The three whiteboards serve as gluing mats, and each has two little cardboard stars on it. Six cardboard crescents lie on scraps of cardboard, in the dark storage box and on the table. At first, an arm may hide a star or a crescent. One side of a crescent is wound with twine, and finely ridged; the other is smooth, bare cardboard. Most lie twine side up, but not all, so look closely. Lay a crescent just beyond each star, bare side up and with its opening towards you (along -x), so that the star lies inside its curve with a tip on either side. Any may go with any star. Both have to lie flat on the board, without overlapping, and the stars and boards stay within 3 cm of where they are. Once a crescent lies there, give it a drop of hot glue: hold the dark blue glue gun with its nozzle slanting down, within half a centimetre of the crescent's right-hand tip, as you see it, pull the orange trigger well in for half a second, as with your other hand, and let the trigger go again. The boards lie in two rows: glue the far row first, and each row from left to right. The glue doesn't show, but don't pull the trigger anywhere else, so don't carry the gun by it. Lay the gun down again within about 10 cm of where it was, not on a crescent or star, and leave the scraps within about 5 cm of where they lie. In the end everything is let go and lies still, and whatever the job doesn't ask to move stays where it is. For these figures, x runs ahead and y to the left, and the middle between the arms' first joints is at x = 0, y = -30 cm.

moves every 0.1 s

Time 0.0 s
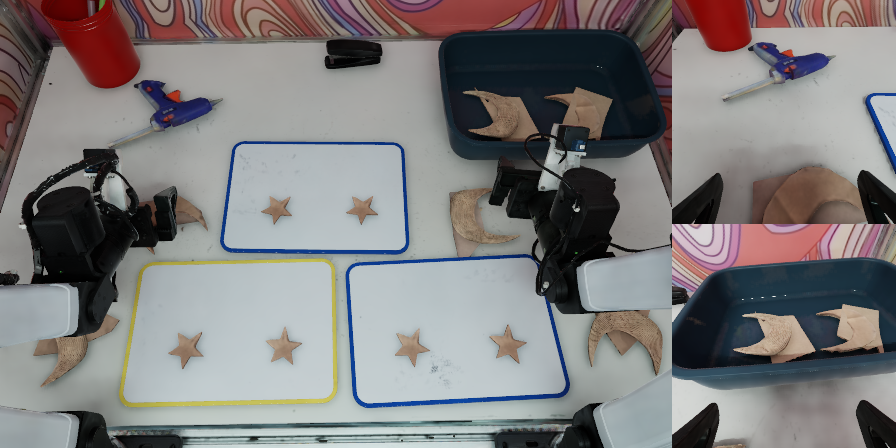C563 R576660356509537593599502490097 L424665347502548588600499498098

R494501497496498499500 L500494502501500501500
R488501493491495499500 L500489505
R484499491488494498500 L500486511499502504500
R481494492488492498500 L499482518496503506500
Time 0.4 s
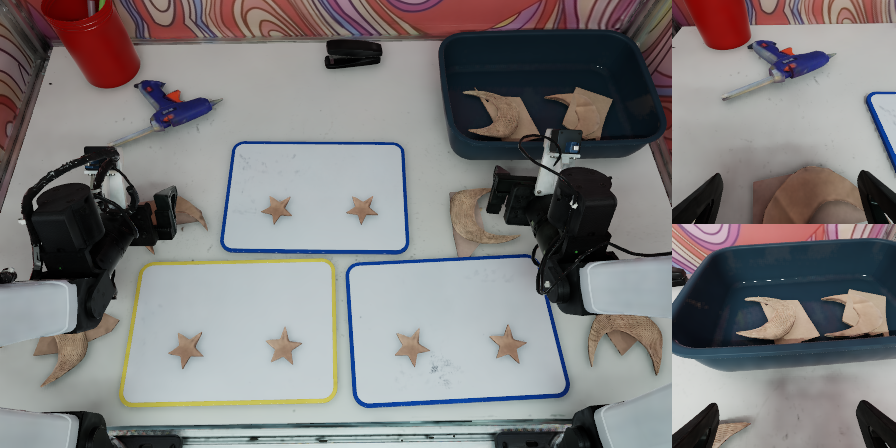C563 R574662353507545589600500493097 L424664348502550587600500497098

R481494493488492497493 L499480522492505508493
R482499491486492497493 L499483520487506510493
R482501489485492497488 L499488513482508512490
R481500489485492497492 L499493506477509512493
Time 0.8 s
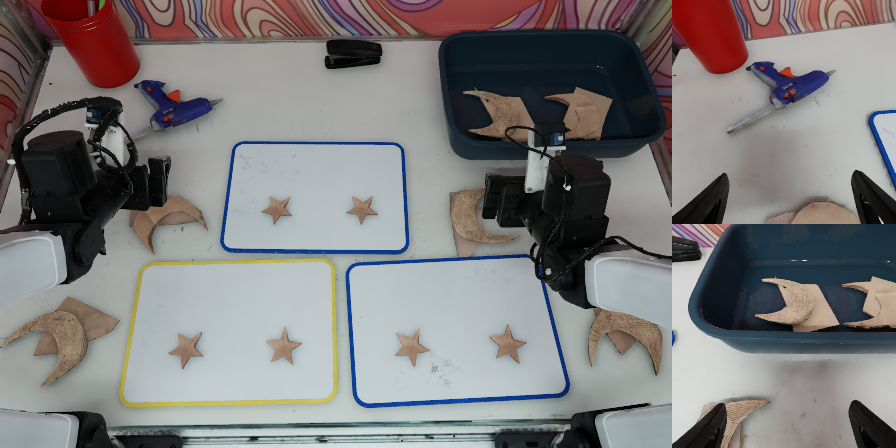C563 R568662351501557582600498500085 L424656357502556583599509491087

R481498489486492497489 L499500497474509512489
R481497489486492497492 L500507490471509511492
R482497488486492497489 L500517483469510510489
R483496488486492497492 L500521479468510509493
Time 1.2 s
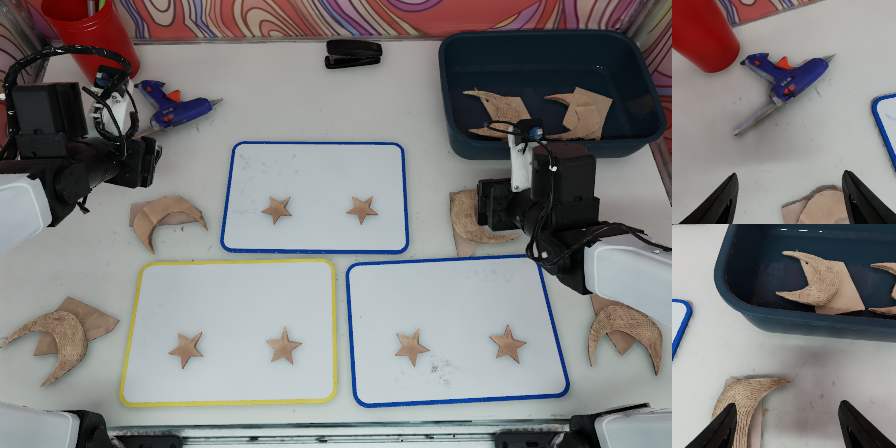C563 R564663348497567574600496507072 L423652360502570571597515483075

R483496487486491497489 L500521475468510508490
R482496487486491497492 L500518474469510507493
R482497487486491498489 L500517472470510506489
R482498486486492498492 L500517471470510505492
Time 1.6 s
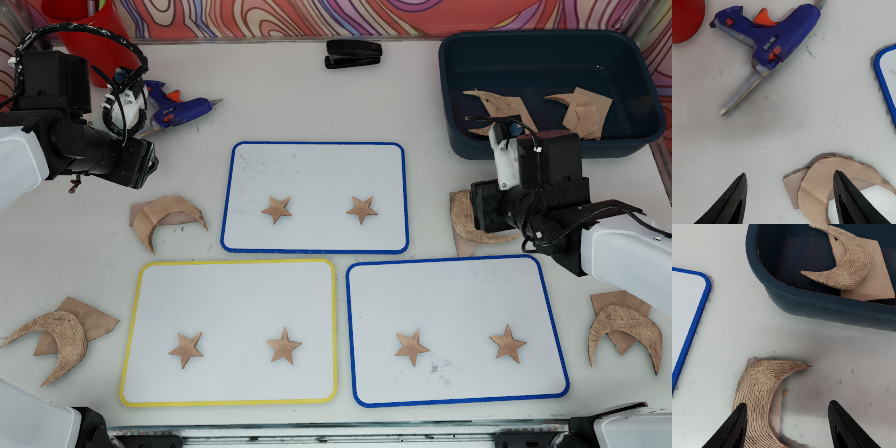C563 R558664345494577563599495516058 L423655356501586550594516470062

R483501486485492497500 L500517468470510505500
R483505485484492497500 L500516467470510504500
R484510486483491497500 L501517465470510503500
R486512485483492497500 L501517465470510502500
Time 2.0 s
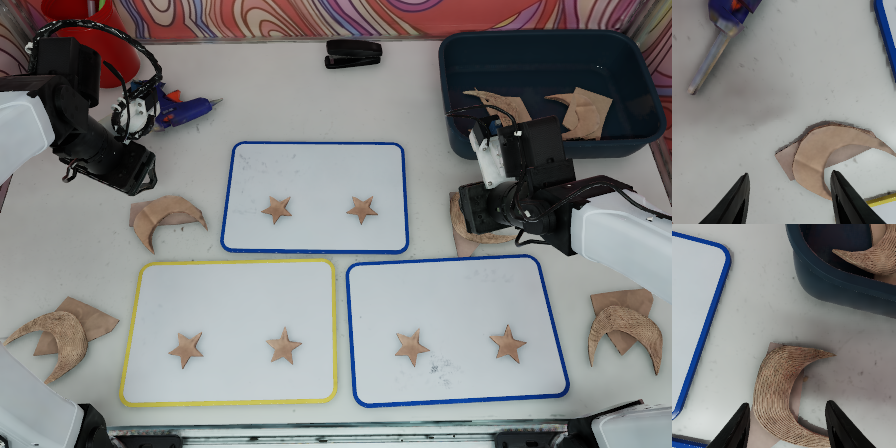C563 R553665342491586550597496524054 L422660350501597524590510457058

R490508488488494498500 L501513471477508502500
R493506491491495498500 L501513475482506501500
R496504495493496499500 L502512480487505500500
R497503499494496499500 L502512486490504500500
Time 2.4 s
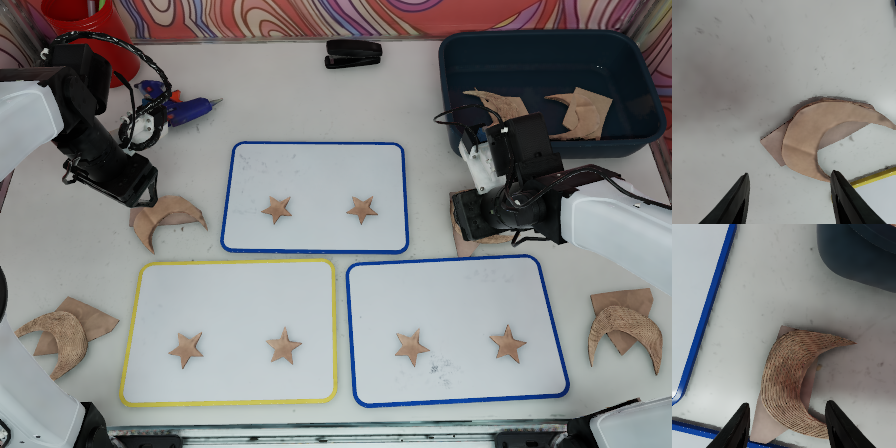C563 R552668339491591541596497528054 L422664346500600510588504452058

R497502500495496499500 L502512489492503500500
R497501500496497500500 L502511490493503500500
R497500500497497500500 L502510490493502500500
R498500501497497500500 L502512489493502500500
